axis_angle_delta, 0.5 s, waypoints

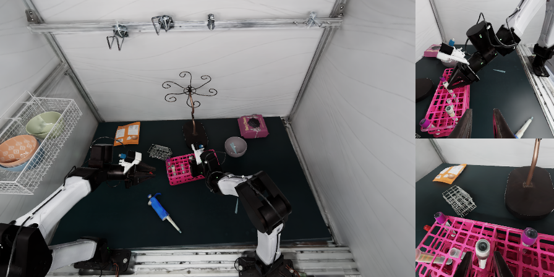R 402 0 97, 67 60 -45, 56 -80 -22, 27. L 259 131 219, 18 -95 -26, -98 -18 0, 28. Camera -112 -110 876, 64 5 -77, 6 -100 -1

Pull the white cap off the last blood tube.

right position: 0.8 0.5 0.3; rotation: 0.57 -0.73 -0.38 1.3; gripper: 2.7
left gripper: 2.8
